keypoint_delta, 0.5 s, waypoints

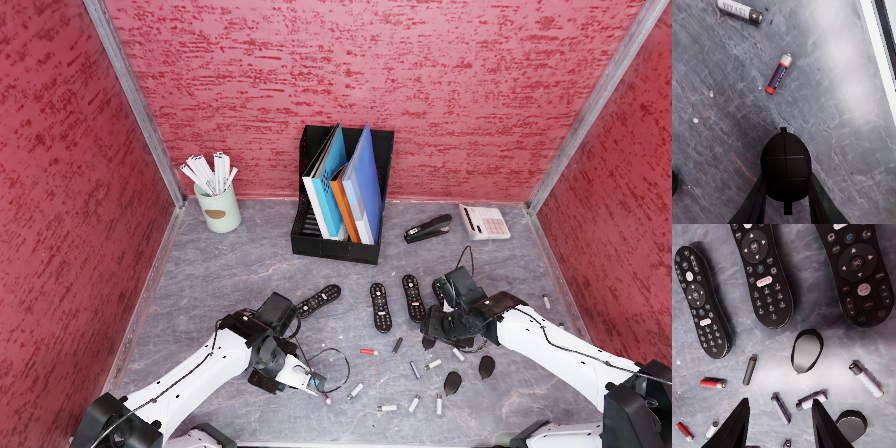R 240 822 370, -20 94 27, 94 26 -20, 47. L -94 837 272, 25 97 1, -41 11 -91, 33. Camera 910, 1 76 65, 100 -1 0

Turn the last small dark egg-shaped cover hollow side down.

R506489495416425503408454583 L514477570641415502608422445
